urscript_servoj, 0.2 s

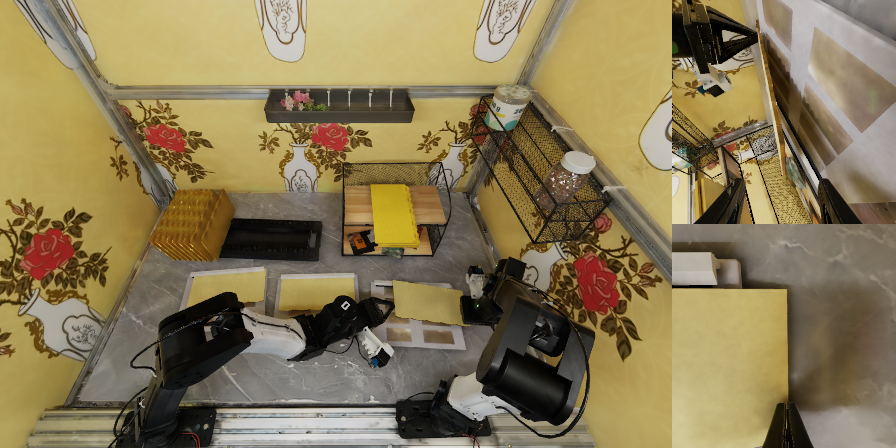R joints -34 86 42 -35 -6 -27, 230 -442 19, 21 -3 -98, -11 -99 1, 0. L joints -66 123 61 40 -2 102, 236 -201 67, 42 -83 -37, 3 42 -90, 51. Camera -76 -70 799, 64 -1 -77, -3 -100 -1
servoj([-0.5894, 1.4990, 0.7307, -0.6055, -0.0961, -0.4699]) # right
rq_move(255) # right
servoj([-1.1527, 2.1412, 1.0727, 0.6930, -0.0427, 1.7727]) # left
rq_move(108) # left

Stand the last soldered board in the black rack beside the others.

servoj([-0.5962, 1.5052, 0.6869, -0.5885, -0.0995, -0.4850]) # right
servoj([-1.1414, 2.1501, 1.0760, 0.7008, -0.0263, 1.7754]) # left
